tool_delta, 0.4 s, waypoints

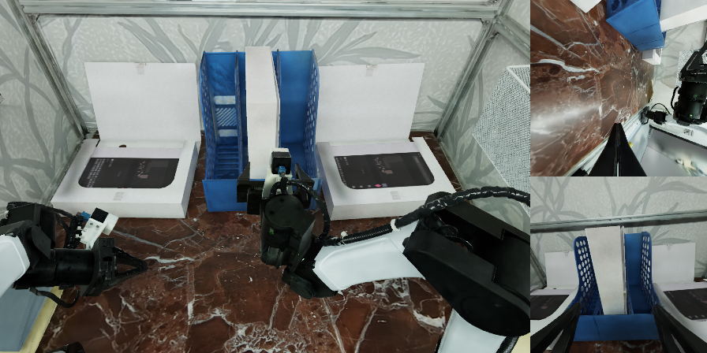R 19 483 472, -3 -3 100, 100 7 3, 94. L -231 584 312, 76 57 32, 58 -81 6, 0. Camera 707, 1 73 68, 100 -1 0

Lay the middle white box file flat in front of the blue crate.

R475484501499495490501 L480497501503488495500
